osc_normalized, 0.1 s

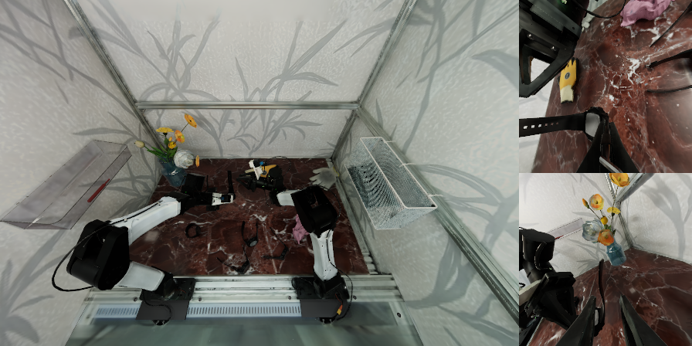R 434 34 180, 26 96 1, 88 -24 -42, 31. L 337 97 133, 32 -70 -64, -89 1 -45, 4. Camera -53 -58 800, 64 0 -77, 0 -100 0

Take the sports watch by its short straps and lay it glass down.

[0.002, -0.001, -0.001, -0.002, 0.005, 0.000, 0.31, 0.024, -0.006, -0.083, 0.036, -0.049, 0.022, 1.00]
